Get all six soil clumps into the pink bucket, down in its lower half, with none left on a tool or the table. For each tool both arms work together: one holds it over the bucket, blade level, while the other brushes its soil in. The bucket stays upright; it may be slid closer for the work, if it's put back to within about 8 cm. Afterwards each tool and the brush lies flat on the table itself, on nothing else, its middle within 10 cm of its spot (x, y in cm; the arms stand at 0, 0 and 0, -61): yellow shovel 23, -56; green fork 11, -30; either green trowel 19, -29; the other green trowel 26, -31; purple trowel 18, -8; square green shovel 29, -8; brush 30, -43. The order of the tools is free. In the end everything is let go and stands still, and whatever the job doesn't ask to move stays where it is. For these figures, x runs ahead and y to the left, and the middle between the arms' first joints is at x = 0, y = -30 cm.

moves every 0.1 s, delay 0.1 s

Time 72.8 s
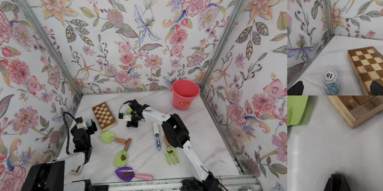C547 R463703362441581497500504600013 L396673355458521588591509541094

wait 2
R500497500
R500493499
R501486499
R502481498
R502477498
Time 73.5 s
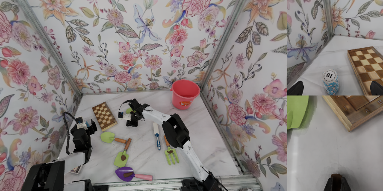C547 R463700363440580498501503600013 L396673355458521588591509541094

R502476497
R504480496498500498500
R505484494497500497500
R506493494497500497500
R505499494497500497500
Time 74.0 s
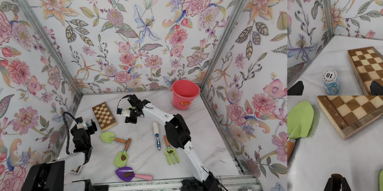C547 R462690364439579499501501600013 L396673355458521588591509541094

R505504494497500497500
R504505495497500497500
R504505496498500497500
R504504497498500497500
R503504498
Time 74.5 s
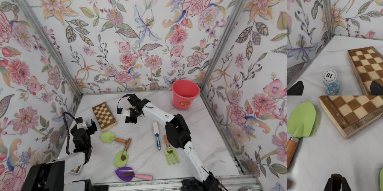C547 R463690363440580498501503600013 L396673355458521588591509541094

R502503499
R501504500
R501506500
R501505501
R501505501
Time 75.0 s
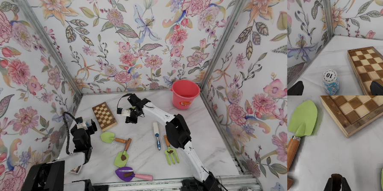C547 R463689363441581497501504600013 L396673355458521588591509541094

R501505501
R501505501
R501504501
R501504501
R500504501
R493503496500501501500 L495500498500498500500
R485501492500503502500 L491500497500497500500
R473499485500506504500 L481500493500494500500
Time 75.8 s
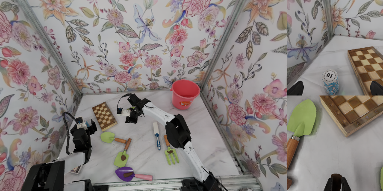C547 R463689363441581498502503600013 L395673355457521588590509542094

R464496479501508505500 L474500491500492500500
R461490478502509506500 L473500490500491500500
R459480482503511508500 L473501489500491500500
R459472486505513510500 L473501489500491500500
R462471489505513510500 L473501489500491500500
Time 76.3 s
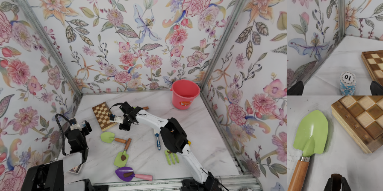C547 R450694353440580501508505600013 L385673351448520583585508552094

R461475487505513510500 L480501491500493500500
R460479486504513510500 L486501494500496500500
R462482487504513509500 L490501496500497500500
R464490488504513509500 L494501498
R468498491504512508500 L498501499
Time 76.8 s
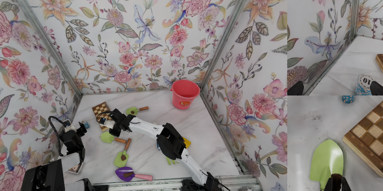C547 R436690344435575511519502598013 L377673348441520578580508559094

R474504496503511507500
R484515500502508505500
R492525504500506502500
R497531504499505501500
R497530503499504500500
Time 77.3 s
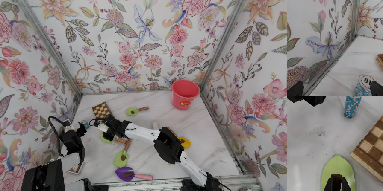C547 R428689341431570519527500596013 L377673348440520578580508559094

R498526502
R497520503
R498519502
R498520501
R499523501
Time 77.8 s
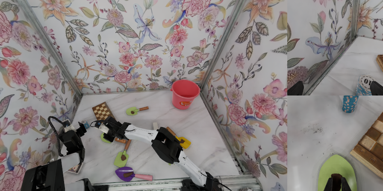C547 R428693341432570520529500596013 L377673348440520578580508559094

R499521500 L500502500
R499518500
R499515500
R499513500500501500515
R499513500500501500515
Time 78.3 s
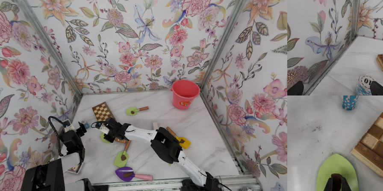C547 R428696341432570520529500596015 L377673348440520578580508559094

R499514500500501500510
R500513500
R500509499
R499503499
R498497500
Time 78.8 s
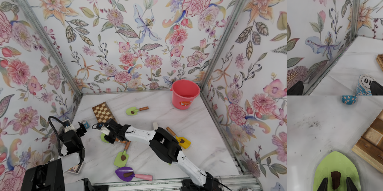C547 R428700342432571521530500595027 L377673348440520578580508559094

R498496500
R499497500
R500498500
R500497500
R500498500
R500498500
R500498500
R500498500
hold
R500498500
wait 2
R501490500
R502482499
R504464499500500500508
R507445499500500501508
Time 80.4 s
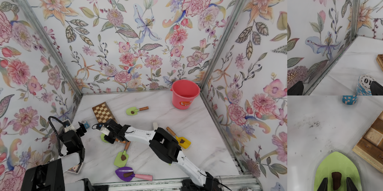C547 R428700341433571521530500595028 L377673348440520578580508559094

R516435509502499502508
R526430519504498504500
R539443530505496504506
R551462541504495502500
R559484543503494500506
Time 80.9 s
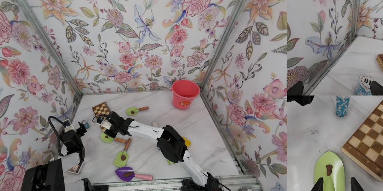C547 R435684347431569522529499596040 L377673348440520578580508559094

R558495540503492499500
R555497533503489499506
R550491531504488501500
R549486531505488503500
R550486532505488503500
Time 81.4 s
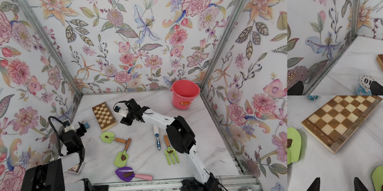C547 R457686368433571522527496596048 L377673348440520578580508559094

R551488531505488503500
R550490531505488503500
R548492532505487503500
R546494534504487503500
R546504533503487502500
